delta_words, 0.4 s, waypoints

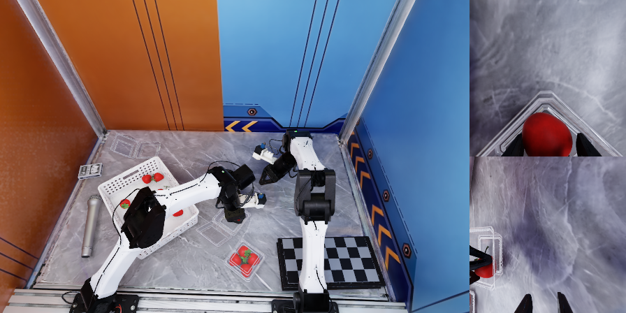R 104 841 570, -58 81 -9, 54 47 70, 22. L 4 883 446, 21 98 -2, 14 -5 -99, 45. Camera 920, -1 77 64, 100 1 0

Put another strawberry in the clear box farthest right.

R near 1 tipaway 0 open 1 L left 12 up 81 near 1 tipaway 1 ccw 6 close 1
